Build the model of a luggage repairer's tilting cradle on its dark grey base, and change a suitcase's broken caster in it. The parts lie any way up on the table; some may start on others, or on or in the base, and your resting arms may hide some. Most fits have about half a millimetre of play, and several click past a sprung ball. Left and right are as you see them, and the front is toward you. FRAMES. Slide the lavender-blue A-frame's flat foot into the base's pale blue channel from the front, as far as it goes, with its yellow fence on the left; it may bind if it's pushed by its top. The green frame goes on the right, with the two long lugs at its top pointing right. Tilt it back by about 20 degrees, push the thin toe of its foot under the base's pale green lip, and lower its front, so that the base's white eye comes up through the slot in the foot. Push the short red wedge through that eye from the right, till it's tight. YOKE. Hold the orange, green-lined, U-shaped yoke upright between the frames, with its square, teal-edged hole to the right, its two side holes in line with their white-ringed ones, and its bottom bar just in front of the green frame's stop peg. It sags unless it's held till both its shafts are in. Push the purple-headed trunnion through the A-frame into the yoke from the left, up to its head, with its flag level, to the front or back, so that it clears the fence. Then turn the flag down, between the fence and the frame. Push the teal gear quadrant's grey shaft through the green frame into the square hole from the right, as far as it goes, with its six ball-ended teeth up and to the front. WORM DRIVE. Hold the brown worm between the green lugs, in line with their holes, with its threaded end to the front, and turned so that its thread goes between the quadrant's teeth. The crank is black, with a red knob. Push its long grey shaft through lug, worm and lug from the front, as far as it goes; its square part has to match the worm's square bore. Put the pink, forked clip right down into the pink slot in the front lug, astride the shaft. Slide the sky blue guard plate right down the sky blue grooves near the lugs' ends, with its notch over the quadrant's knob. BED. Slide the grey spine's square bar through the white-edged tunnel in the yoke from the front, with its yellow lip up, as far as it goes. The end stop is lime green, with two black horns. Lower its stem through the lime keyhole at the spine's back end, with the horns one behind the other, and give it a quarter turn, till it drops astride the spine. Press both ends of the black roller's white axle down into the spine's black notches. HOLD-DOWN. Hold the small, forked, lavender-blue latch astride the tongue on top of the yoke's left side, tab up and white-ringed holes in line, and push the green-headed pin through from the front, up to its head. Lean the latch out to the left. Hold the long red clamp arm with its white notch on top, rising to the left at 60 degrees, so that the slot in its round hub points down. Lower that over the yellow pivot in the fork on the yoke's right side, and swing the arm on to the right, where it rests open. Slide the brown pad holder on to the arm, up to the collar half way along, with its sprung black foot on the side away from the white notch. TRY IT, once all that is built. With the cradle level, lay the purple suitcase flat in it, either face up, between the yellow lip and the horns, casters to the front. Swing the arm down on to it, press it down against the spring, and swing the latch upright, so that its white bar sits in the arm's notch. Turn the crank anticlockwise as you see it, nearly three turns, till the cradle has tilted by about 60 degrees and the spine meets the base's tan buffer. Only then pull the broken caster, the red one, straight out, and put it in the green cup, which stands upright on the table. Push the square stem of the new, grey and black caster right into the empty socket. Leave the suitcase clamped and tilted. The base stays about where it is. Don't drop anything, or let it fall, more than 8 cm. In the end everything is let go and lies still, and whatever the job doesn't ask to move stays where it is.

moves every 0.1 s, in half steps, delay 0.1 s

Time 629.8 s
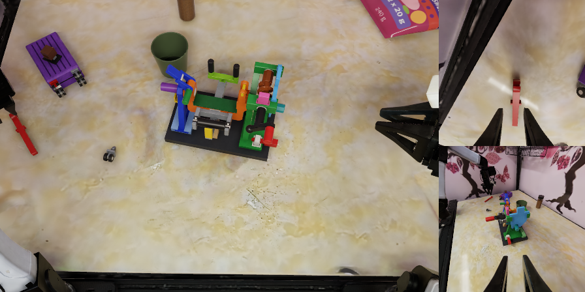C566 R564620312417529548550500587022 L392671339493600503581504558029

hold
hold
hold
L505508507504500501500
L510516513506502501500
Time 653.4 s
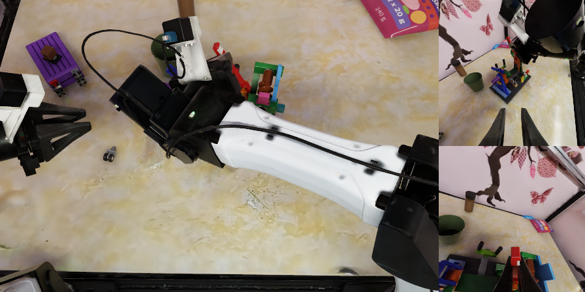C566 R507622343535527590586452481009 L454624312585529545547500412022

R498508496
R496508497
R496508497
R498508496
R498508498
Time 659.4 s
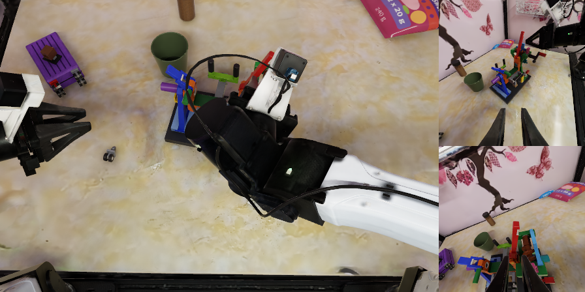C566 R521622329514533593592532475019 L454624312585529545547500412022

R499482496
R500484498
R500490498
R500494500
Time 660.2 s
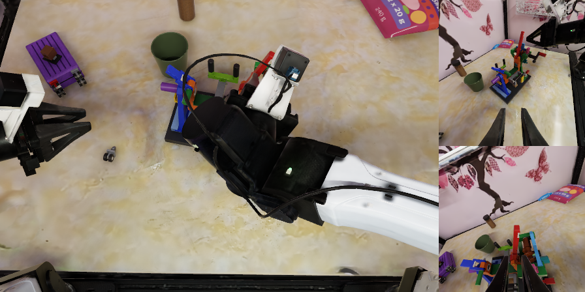C566 R521619329516531594591533474019 L454624312585529545547500412022

R498496500502486498500 L488508518497494504500
R498492500503474496500 L477516537493490509500
R511496489505452491500 L456528566486482516500
R516504482506436485500 L443534588482476520500
R535512471509418479500 L427544606481470525507
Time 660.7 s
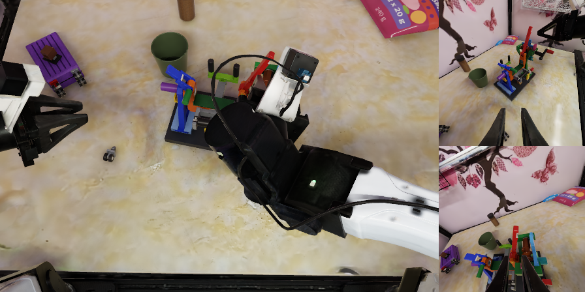C566 R524618327505530595594531485019 L450627318581534547550499414022

R540510463511404476500 L416552616479464527507
R539512457511402478500 L407558621479462527507
R528510452512402480500 L403560621481460525500
R512516452510406483500 L400560618483458524505
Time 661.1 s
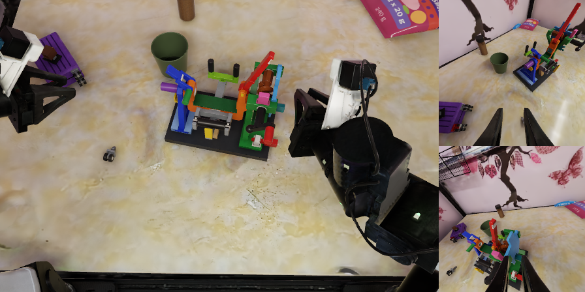C566 R539618323476527593596523518019 L438635335569549554563496423030

R508526449508410481500 L398562614485456522500
R503534445506412481500 L397562612487456522505
R502536439506412481500 L395564610487456522500
R506536435506414483500 L400562600490458519500
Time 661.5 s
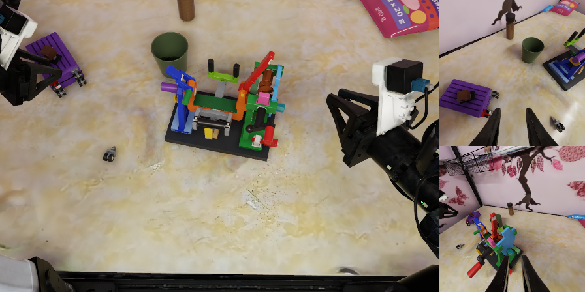C566 R549616320452523584588514546019 L424646353553560560577496436036

R511536430506412485500 L407560591492460517500
R518526433507416489500 L421550573494466513500
R524510438509420493500 L432542563496470513500
R517496447512432498500 L448532547497478508505
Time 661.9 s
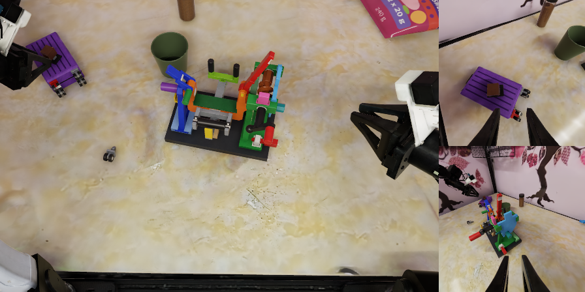C566 R558621316434530569573506568019 L412656365538568563587498450036

R512492454512444500500 L458526536499482506505
R503496457509456505500 L473516524501488504500
R501492464507466507500 L482508516501492504500
R501490476507476509500 L487504512502494504500
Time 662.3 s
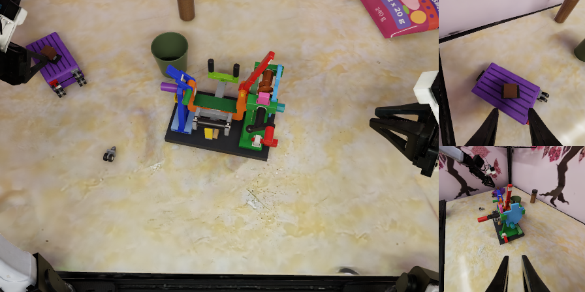C566 R563622314423534554557501582019 L407659369532570565590499456041

R500490486504484512500 L489502511
R496490488504490514500 L491504509
R495488491502492516500 L493506507
R493488493502494516500 L495506505
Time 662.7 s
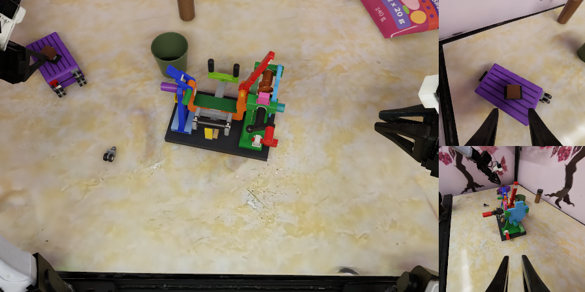C566 R564622312420535549552498586019 L406659370530569566591501458041

R493488495502496516500 L496506502
R496486497502496516500 L498504500
R496486497502496516500
R496488497500498516500 L502504498
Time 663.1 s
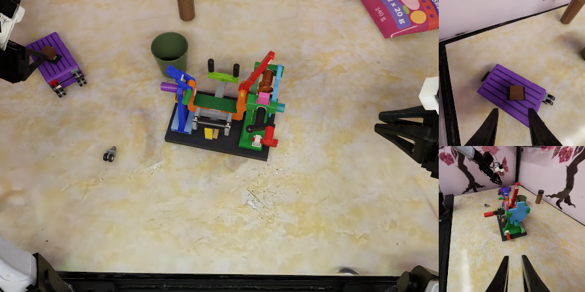C566 R564622312419534548551499586019 L405659371529569566591502459041

R496490499502498512500 L502504498
R496492499501498508500 L502504498
L502504498
L502504498
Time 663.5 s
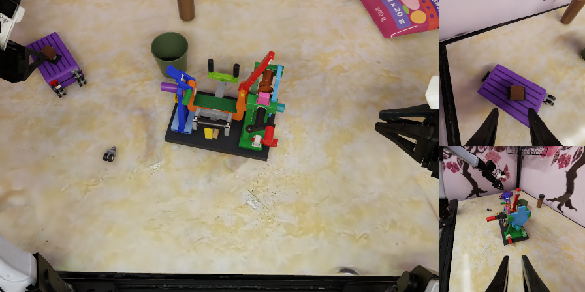C566 R563620311417529547550501587019 L405659371529569566591502459041

L502504498
R502504500 L502502498
R502504500
hold
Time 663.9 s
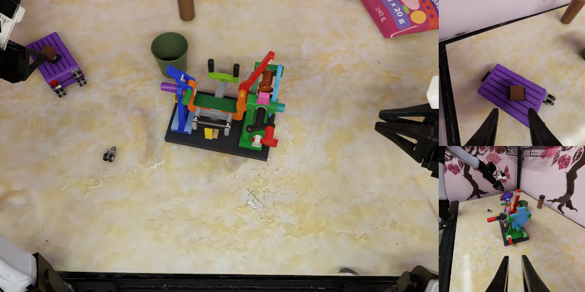C566 R563620311417529547550501587019 L405659371529569566591502459041

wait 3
L502502498
hold
L511508507
L518514516
L518514516
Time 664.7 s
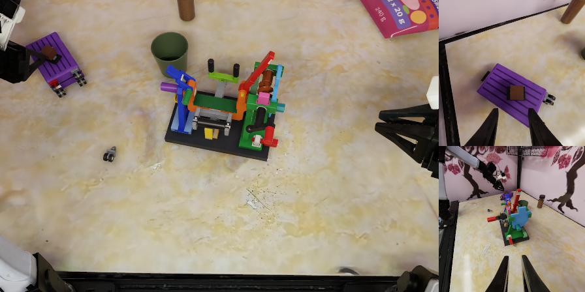C566 R563620311417529547550501587019 L405660371529569566591501459041

L517516520
L513510521
L509508521
L506504517
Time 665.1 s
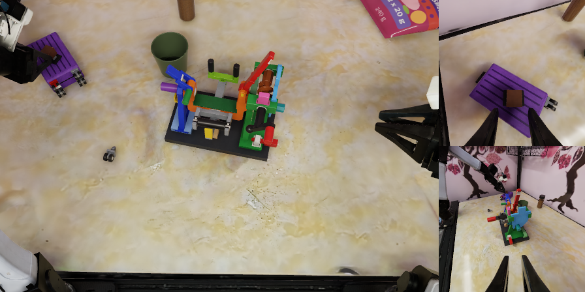C566 R563620311417529547550501587019 L407664372529570565591500459041

L506502517
L509502519
L510504519
L510506519502502502500
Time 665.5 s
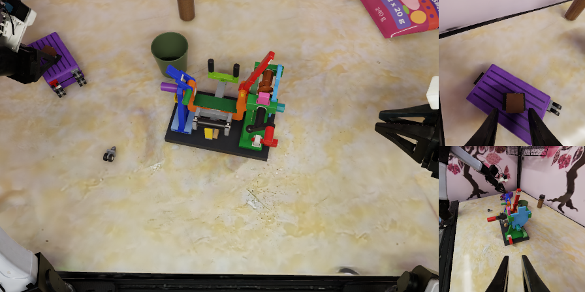C566 R563620311417529547550501587019 L408665374529570565591500459041

L508502515
L504496514
L502488514506502503500
L502484514506502503500
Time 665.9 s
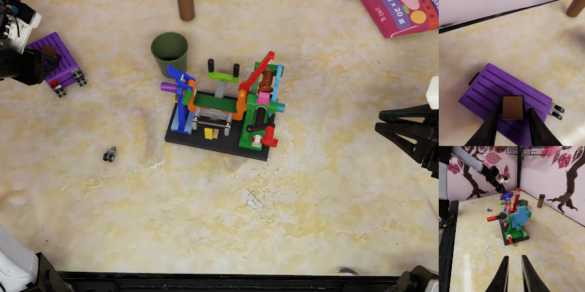C566 R564620311417529547550501587019 L409668374530571564591499459041

L502484514506502503500
L504486514506502503500
L502486514506502503500
L502486512
L499488508
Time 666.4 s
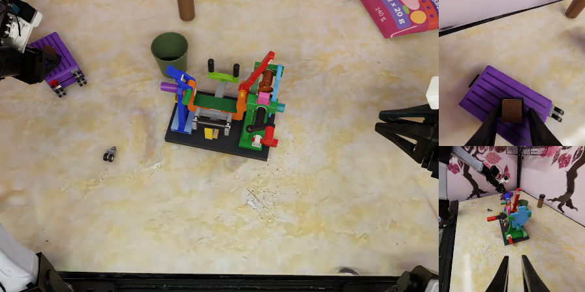C566 R564620311417529547550501587019 L409667375530570565591500458041

L499494504
hold
hold
L500498500500500500460
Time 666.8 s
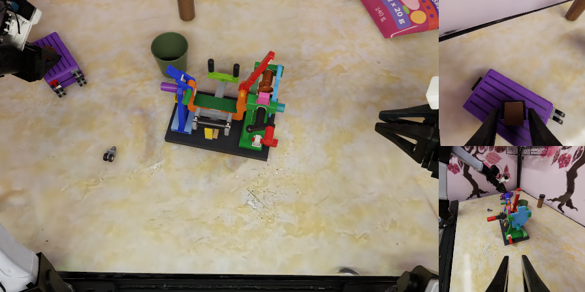C566 R564620311417529547550501587019 L409666376529569566591501458041

L500498500500500500460
L500498500500500500480
L500500500500500498480
L500500500500500498480
L501482494496500499490
L505466489494500497490
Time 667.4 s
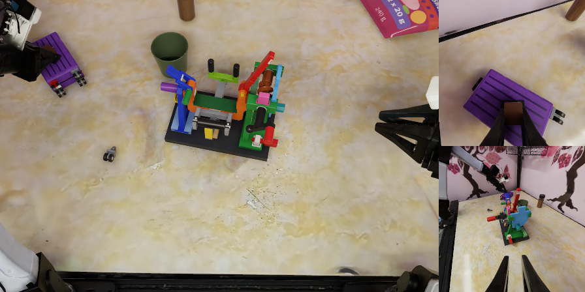C566 R564620311417529547550501587019 L409666376529569566591502458020

L503446494496500499490
L501432496500500500490
L501444494
L503456492
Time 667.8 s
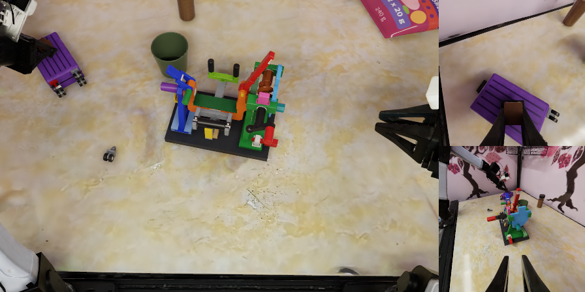C566 R564620311417529547550501587019 L409661377529570565591501458020

L504472487
L503478490
L503478492
L503476492
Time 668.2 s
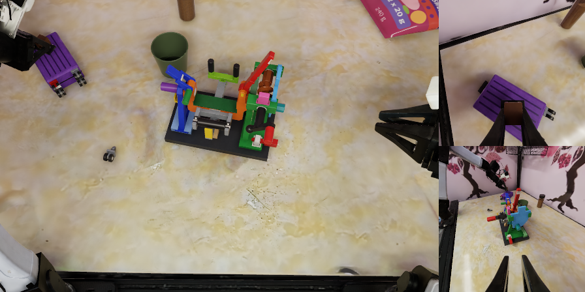C566 R564620311417529547550501587019 L409659377529570565591500458020

L501476494
L501484496
L500496498
L500506498
